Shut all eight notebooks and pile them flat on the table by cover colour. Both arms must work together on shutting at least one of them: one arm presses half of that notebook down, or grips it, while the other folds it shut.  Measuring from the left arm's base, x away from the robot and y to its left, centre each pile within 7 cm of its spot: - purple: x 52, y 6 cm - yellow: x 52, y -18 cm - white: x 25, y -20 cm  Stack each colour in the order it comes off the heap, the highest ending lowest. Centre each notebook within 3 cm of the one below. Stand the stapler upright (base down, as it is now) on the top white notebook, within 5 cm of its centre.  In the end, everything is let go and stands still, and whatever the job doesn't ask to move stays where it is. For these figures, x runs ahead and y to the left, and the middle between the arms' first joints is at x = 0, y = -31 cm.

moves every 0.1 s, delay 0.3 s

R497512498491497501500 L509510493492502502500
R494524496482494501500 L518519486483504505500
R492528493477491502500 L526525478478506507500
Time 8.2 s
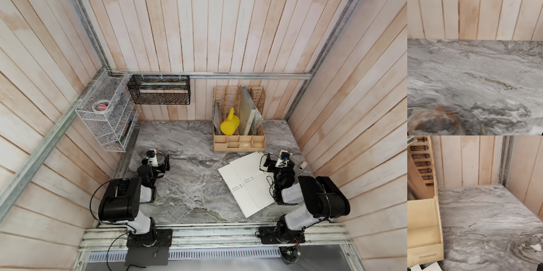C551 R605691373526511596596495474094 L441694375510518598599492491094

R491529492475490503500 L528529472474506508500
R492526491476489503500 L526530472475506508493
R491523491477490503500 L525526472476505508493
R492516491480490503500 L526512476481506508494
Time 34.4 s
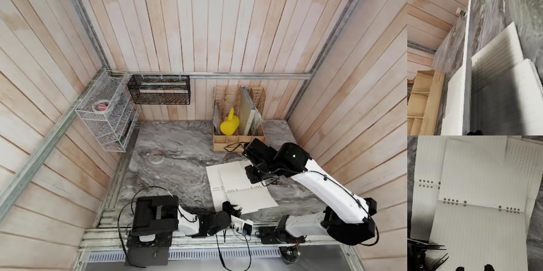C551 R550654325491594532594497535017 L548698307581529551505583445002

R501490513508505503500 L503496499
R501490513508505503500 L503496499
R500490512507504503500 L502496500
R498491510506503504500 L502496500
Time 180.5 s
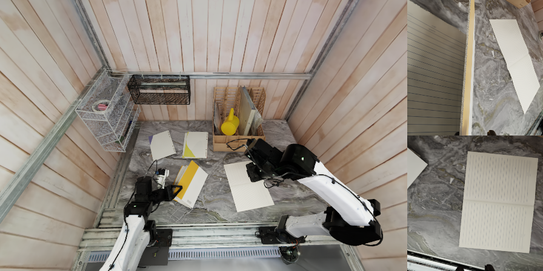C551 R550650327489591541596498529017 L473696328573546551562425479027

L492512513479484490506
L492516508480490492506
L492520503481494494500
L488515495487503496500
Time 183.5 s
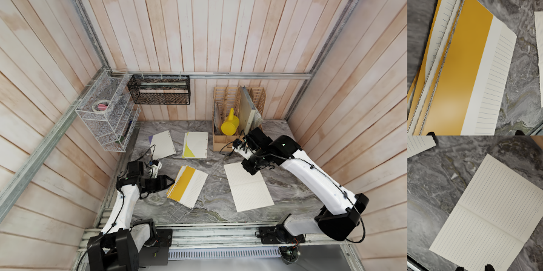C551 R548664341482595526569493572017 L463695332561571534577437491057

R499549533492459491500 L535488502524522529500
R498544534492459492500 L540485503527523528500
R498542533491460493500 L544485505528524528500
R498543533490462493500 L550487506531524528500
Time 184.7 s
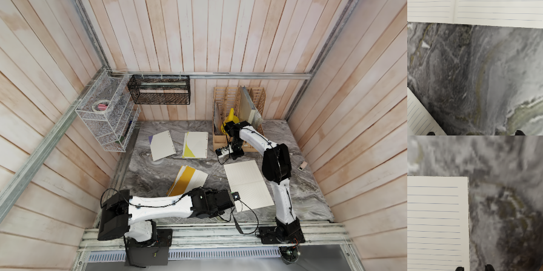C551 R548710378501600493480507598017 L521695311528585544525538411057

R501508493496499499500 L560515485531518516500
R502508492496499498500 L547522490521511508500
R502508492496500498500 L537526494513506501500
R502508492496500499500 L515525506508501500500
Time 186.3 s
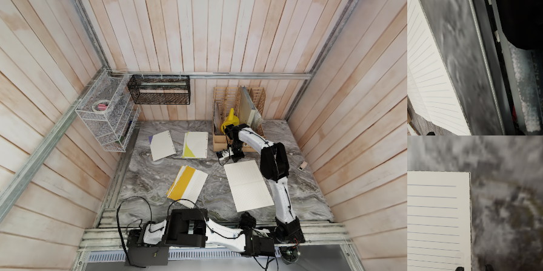C551 R550716378503599488481512597017 L553716299524569569476573436057

hold
hold
hold
hold
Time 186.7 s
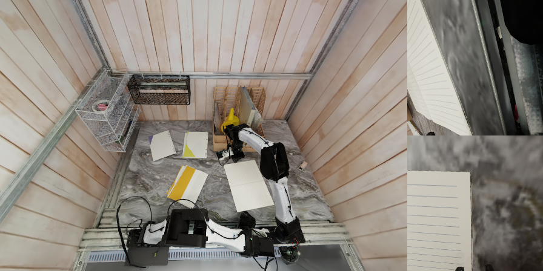C551 R550716377503599488481512597017 L553716299524568570476574436057

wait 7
R509505502
R519513504
R518518503
R512517506503499501500
R502510508505498502500
R500510507505498501500
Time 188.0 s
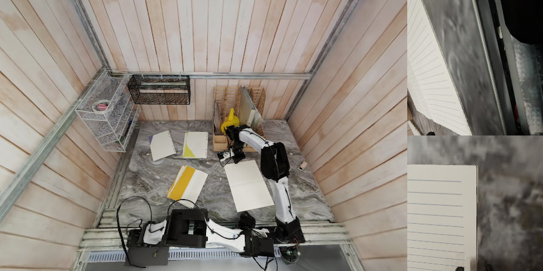C551 R553719376504599485481515597017 L552716299524567570477574437057

R500510502502498500500
R500509498500498499500
R501510494498498499500
R502510489496498498500
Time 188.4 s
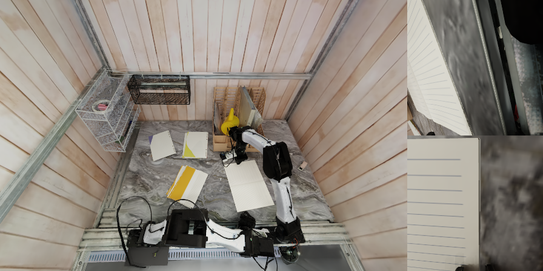C551 R555720376502599486482514597017 L552716299524567570477574437057

R502510485495499498500
R503510481494499498500
R503509478494499498500
R502511476494499498500
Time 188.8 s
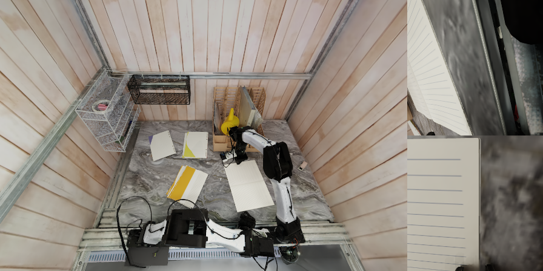C551 R555720376502599486482514597017 L552716299524567570477574437057

R502509472495499498500
R502509469496499498500
R501507473496499498500
R500508477497499499500
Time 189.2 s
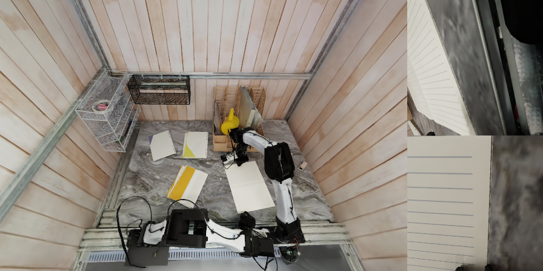C551 R556720372502599485482516597017 L552716299524567570477574437057

R499510481
R500510480
R500510480497500499500
R499510484497500499500
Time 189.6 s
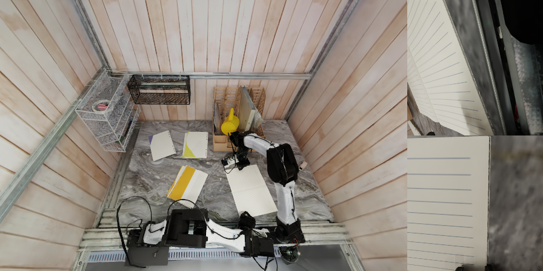C551 R556720366503599483481517597017 L552716299524567570477574437057

R500509484497500499500
R500509482496499499500
R500509479495499498500
R500509480495499498500
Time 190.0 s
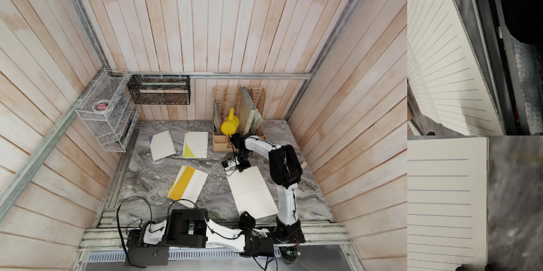C551 R557720364502599485481515597017 L552716299524567570477574437057

R500509482495499498500
R501510485495500498500
R501510486496500498500
R501510487496500498500
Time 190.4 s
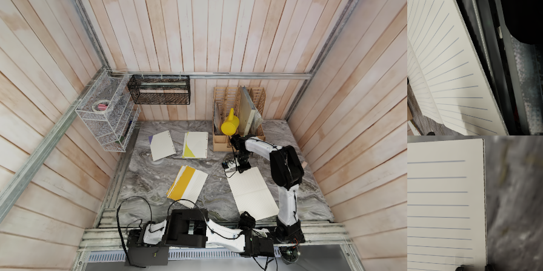C551 R556720361503599485481515597017 L552716299524567570477574437057

R500500500500500500500
hold
hold
hold
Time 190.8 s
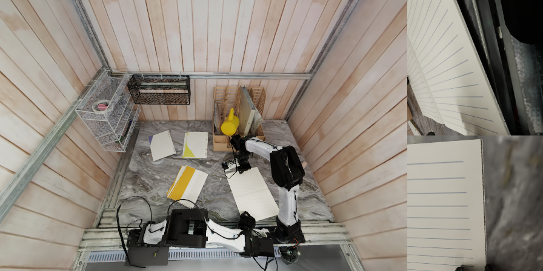C551 R556720361502599486481515597017 L552716299524567570477574437057

hold
hold
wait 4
L504489500500501496500
L508478501501502493500
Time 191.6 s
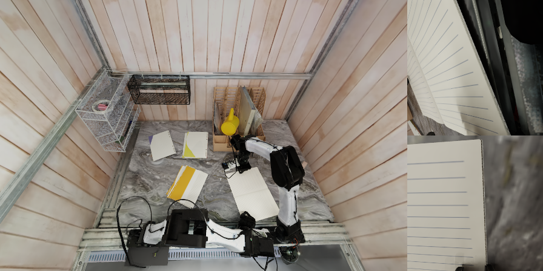C551 R556719361502599485481515597017 L552716299524567570477574437057

L515464502503504483500
L523449503504506472500
L521441505504506467500
L521436507504505464500
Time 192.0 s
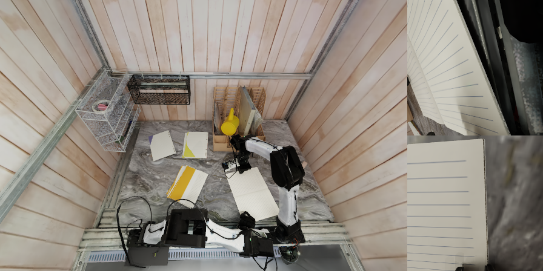C551 R556719361503599485481515597017 L552716299525567570476574437057

L520440508504504465494
L518448509504503467494
L518454508503503468486
L518456507502503468489
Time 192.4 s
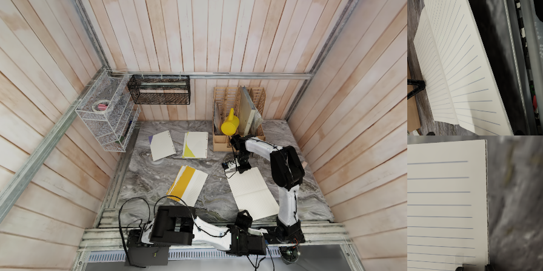C551 R556719361503599485481515597017 L552709299542560569484579441056

L518458509502503469483
L518460511502504469488
L514472512501502476481
L509482512500501482487
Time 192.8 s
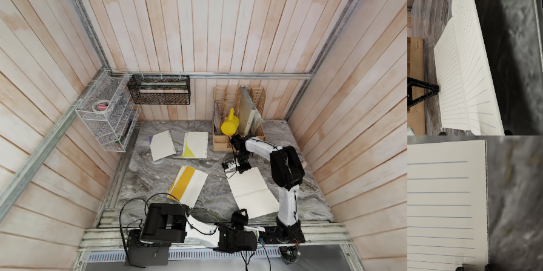C551 R556719361503599485481515597017 L551706302554549569495583444038

R500475492499509500500 L508488505498500488477
R500449484498518500500 L506496499498500493483
R497434480502534503500 L508495497497500494500
R494425476506546506500 L509495497498501495500
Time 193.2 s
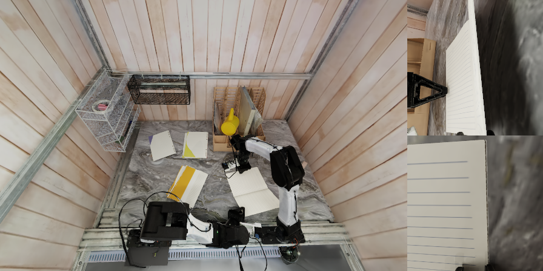C551 R556719361503599485482515597017 L550706306559541569504585447011

R494426472510550507500 L508495497498501495500
R497435467509551506500 L508495497498501495500
R500445463508549505500 L507490499498501495500
R503449464507549504500 L506484501498501495499
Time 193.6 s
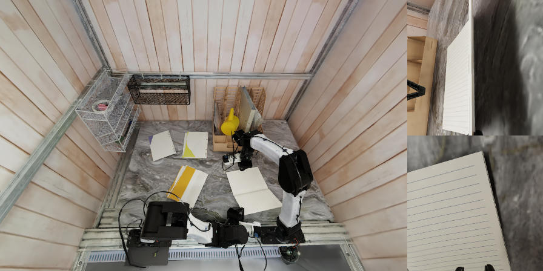C551 R555703358496599490511511599017 L549706306559540570506584447001

R506449465509549504500 L505479502498501496500
R510448468511550503500 L504474502498501496499
R514449469513551502500 L505475502498501496500
R517449470514552501500 L506478501498501495500
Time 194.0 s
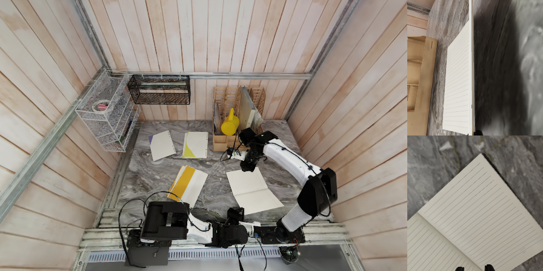C551 R553685347488599503552504585017 L549705306559540570506584447001

R519448473515552501500 L508480500498501494500
R520444476518553502500 L508480500498501494500
R502442479519534507500 L508480500498501494500
R486441480518516511500 L508480500498501494500
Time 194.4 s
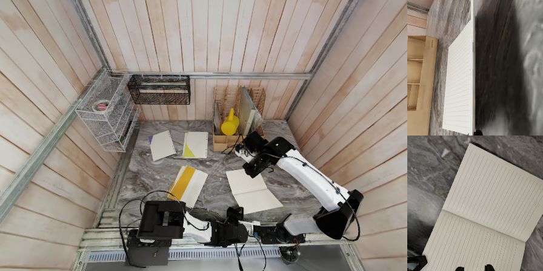C551 R554670336490598518583498556017 L548704306559541570504584446001

R489458490514507509500 L509482500499501493500
R500475499510507505500 L509484500499500493500
R509490505507507501500 L507486500499500494500
R509493507506506501500 L506489500500500495500
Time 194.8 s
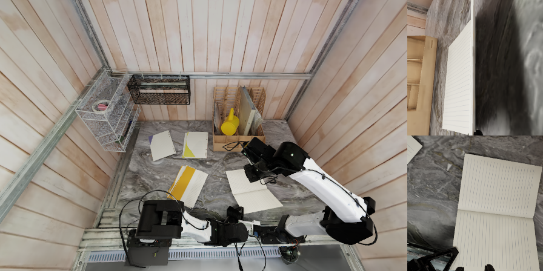C551 R549654327490594533594498535017 L548703307559542569504584446001

R507492507507505501500 L503492500500500496500
R506492507507504502500 L502496500500500497500
R505492506506503502500 L501498500
R504494505504502502500
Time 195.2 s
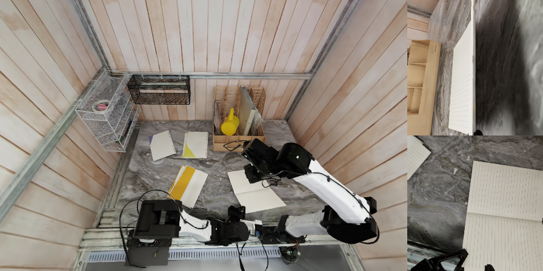C551 R548652326489593535595499532017 L550700306561541568506583445001

R501496503503501502500
R499498502
R498500502
L499502501
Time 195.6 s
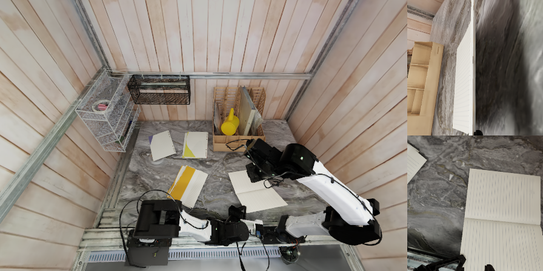C551 R550650326490591539595498530017 L551699306562539568508583445001

L499502501
L499502500
L499502500
L499502500
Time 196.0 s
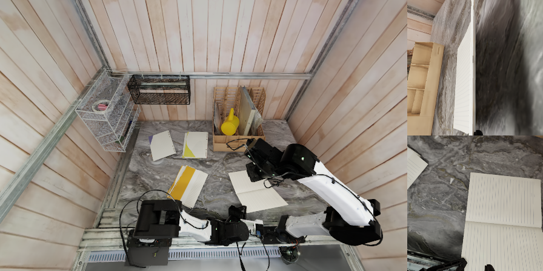C551 R550649327489591541596498529017 L551699306562539568509583445001

L499502500
L499502500
L499502500
L499502500
L499502500
L499502500
L499502500
L499502500
L499502500
L485487503503493506499
L472472507507487511499
L457460509508481511499
L451452509507477507499
L450460505504477502499
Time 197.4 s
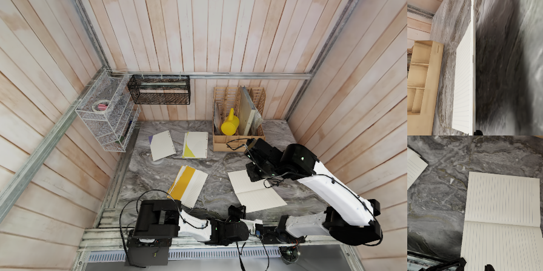C551 R550649327489591541596498529017 L549698307559540570507584446001

L450469503502478500499
L452478501502480499499
L455480501501482498499
L457480501501483497499
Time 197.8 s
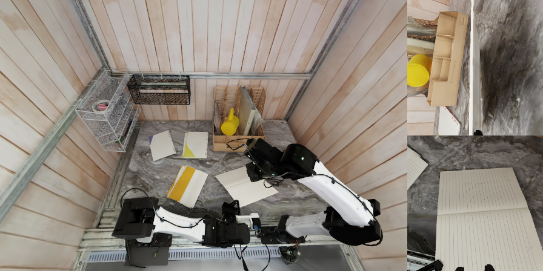C551 R550649327489591541596499529017 L538684309545539580514586450001

L459479501501484495499
L460481500501485496499
L461484499501486498499
R519505513501501500505 L463483500502487499499
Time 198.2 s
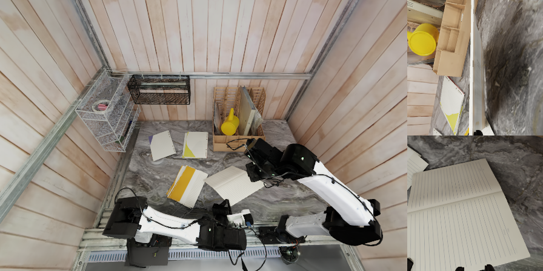C551 R550649327489591541596499529017 L527680308534541585523584450001

R538509526502502501505 L463481501503487499499
R553510537504502502509 L462478502504486498499
R552505540507499504506 L462476503505486498499
R552505542508501503509 L458475503505485499499
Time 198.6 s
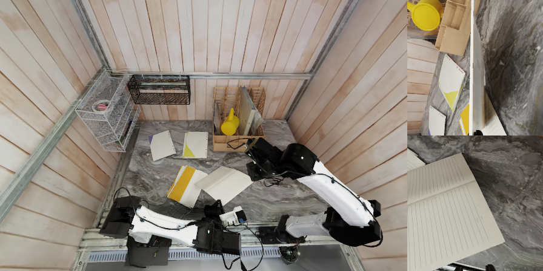C551 R553651329491591540596498526020 L518678307525544587532581450001

R555507546508505502507 L454475504506485501499
R561510546507511501509 L452477503505484500499
R565511545507514500506 L452480501504483500499
R568514542506518500506 L464488497500485495499
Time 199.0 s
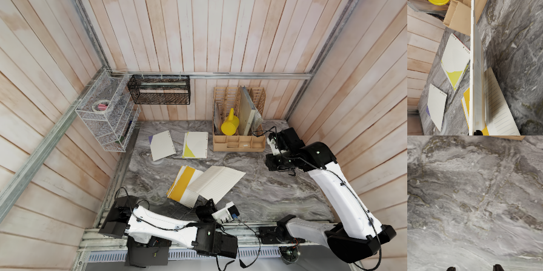C551 R576656341496591542599499511031 L509674307515545588543577454001

R571517540506521500500 L477496493496486490499
R573519536506523500505 L490512490493491488499
R574519534506524499500 L497525488491495488499
R570524526501522500505 L512533487489500483499
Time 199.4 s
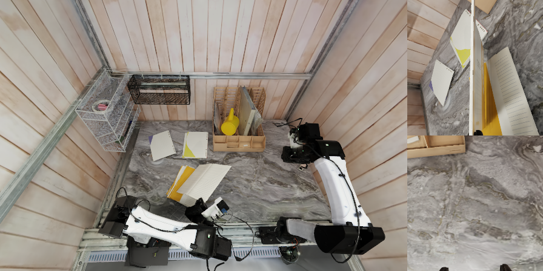C551 R601662352508590543599499486040 L498671306504546589556573460001

R566529518497521502500 L524537486487504479499
R543519512498513502500 L522535489488505481499
R522504511501506500500 L514533492489506485499
R507489511505502498500 L498524497488508491499
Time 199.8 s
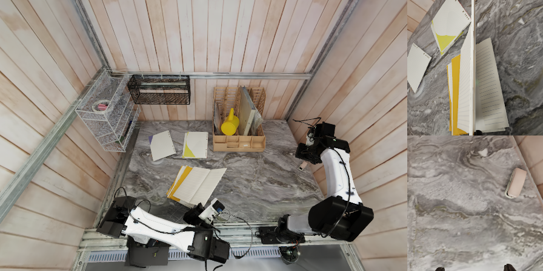C551 R625672358518591538591498459046 L499679303508554584569557456001

R502486512506500498500 L488515501487509493499
R501489510505500498500 L481501505484511489499
R500490509505500498500 L479495505482512486499
R500491508504500498500 L479495504481513484499
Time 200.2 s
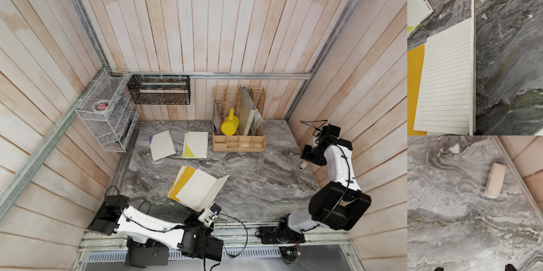C551 R634677358520593531587498451047 L501690301523563574575537446001

R500493505 L482498501481513484499
R501495503 L485503499483513485499
R500498501 L488505497485512486499
L492504495487511487499
